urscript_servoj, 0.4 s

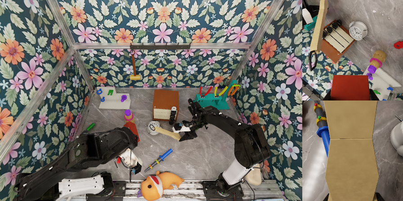R joints 21 98 68 -56 -40 -83, 253 -97 105, -20 62 -76, 96 28 -2, 46. L joints -66 53 79 -78 -22 95, 140 151 309, 58 -35 -74, -25 78 -57, 38. Camera -119 66 889, 64 1 -77, 0 -100 -1
servoj([0.3629, 1.7077, 1.1803, -0.9751, -0.7049, -1.4520]) # right
rq_move(130) # right
servoj([-1.1556, 0.9337, 1.3843, -1.3648, -0.3891, 1.6634]) # left
rq_move(151) # left

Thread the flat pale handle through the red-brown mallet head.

servoj([0.3629, 1.7077, 1.1803, -0.9751, -0.7049, -1.4534]) # right
rq_move(255) # right
servoj([-1.1649, 0.9331, 1.4092, -1.3015, -0.3777, 1.6635]) # left
rq_move(255) # left
